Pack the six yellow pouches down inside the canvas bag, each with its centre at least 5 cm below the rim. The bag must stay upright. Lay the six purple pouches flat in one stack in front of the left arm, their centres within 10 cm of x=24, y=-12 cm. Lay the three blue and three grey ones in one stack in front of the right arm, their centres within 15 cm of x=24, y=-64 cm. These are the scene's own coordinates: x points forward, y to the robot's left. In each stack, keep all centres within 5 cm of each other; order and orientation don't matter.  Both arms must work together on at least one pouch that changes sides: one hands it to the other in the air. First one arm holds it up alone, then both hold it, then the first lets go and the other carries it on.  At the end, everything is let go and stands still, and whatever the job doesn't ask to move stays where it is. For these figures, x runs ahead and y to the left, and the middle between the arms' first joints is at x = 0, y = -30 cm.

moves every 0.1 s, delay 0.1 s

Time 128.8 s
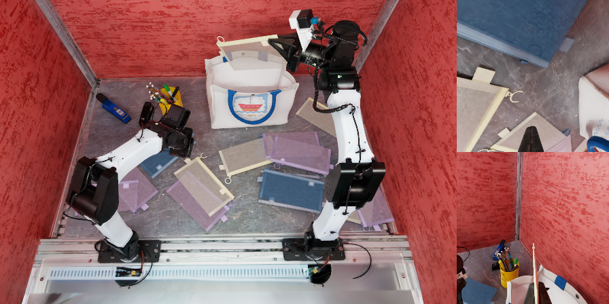C563 R528634408413504549548484586003 L466726376522593529521466592000

R505510522517499491497 L490537478470485518500
R503503516516499493497 L489536477469486518500
R498511511510499492497 L487527473475489515500
R492522509504499490497 L486518471481493512500
R488532509499499489497 L485511469485496509500
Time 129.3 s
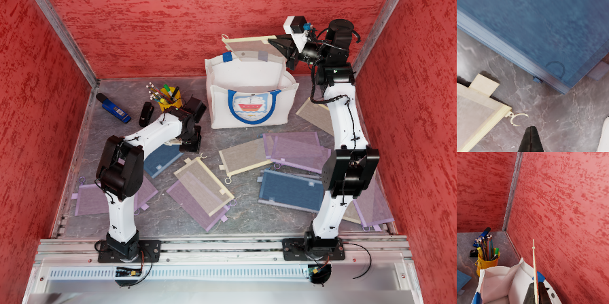C563 R529641414413507549545467583003 L467736378507599511510488599000

R487542511494499488497 L488507473488498508500
R485550511491499487497 L490507477490498507500
R487549510491500487497 L491507478490499506500
R488551509490501487497 L491507481491499505500
R488550508490501486497 L492506484492499504500
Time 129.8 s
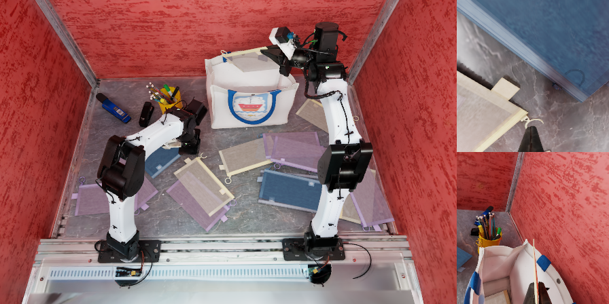C563 R524656417415524548539466586003 L466736374504600506509494599000

R488546508491501487497 L494505488494499503500
R488545508491500487497 L496503492496500502500
R490543507492501488497 L498502496
R491538507493501490497
R492533505493501492497
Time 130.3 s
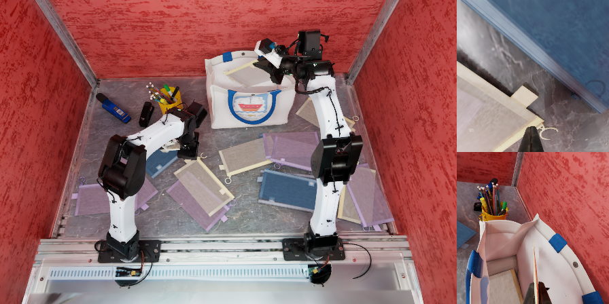C563 R520671419421541545534468589003 L464737371501600500508500600000

R493525505495500494497
R494520504496500495497
R495517504496500496497
R495515503496500497497
R494514503496500497497
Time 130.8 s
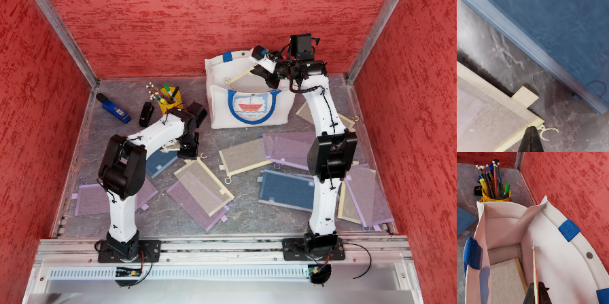C563 R519678420424548544531469590003 L464737371500600500508500600000

R494514503496500498497
R493514503496500498497
R493513503496500498497
R494510503497500499497
R495507502
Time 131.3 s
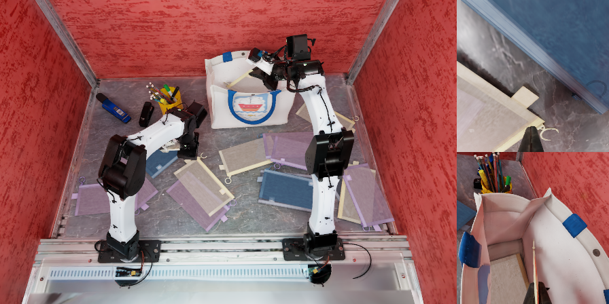C563 R518682421426552543530469590003 L464737371500600500509500600000

R496506501
R496505501
R496505501
R496505501
R496505501
R497504501
R498501501
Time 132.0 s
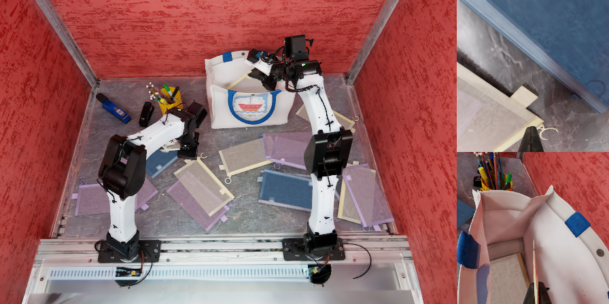C563 R517684421426553542530470591003 L464737371501600501509499600000

R499498500
R500496499
R500497499
R500498499
R500498499
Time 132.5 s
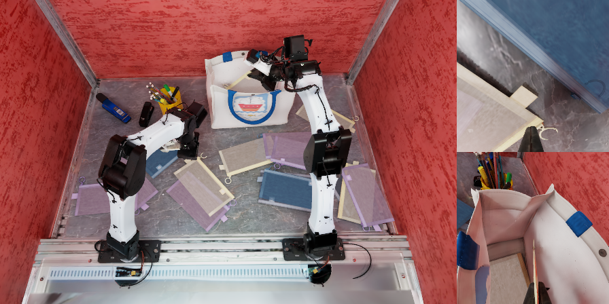C563 R517684421426553542530471591003 L464737371501600501509499600000

R500498499
R500498499
R500498499
R500498499
R500498499500500500521 L501508499
R500498499500500500521 L503516499
R510493495500500500523 L503517499
R520487492500500500508 L504514501
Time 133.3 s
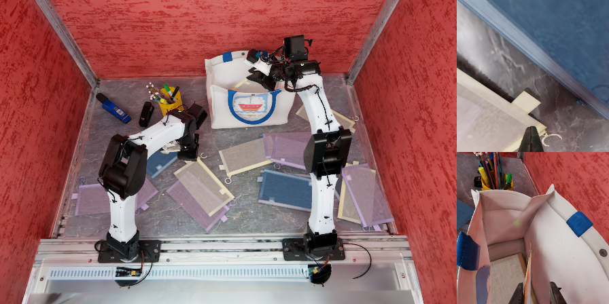C563 R517684421426553541530472591026 L464742370500600499509501600000

R529479486501500500507 L504505503
R537471481 L503500504
R540465477504500499500 L502499502
R523474466507497497500 L502499501
R504488458510494496500
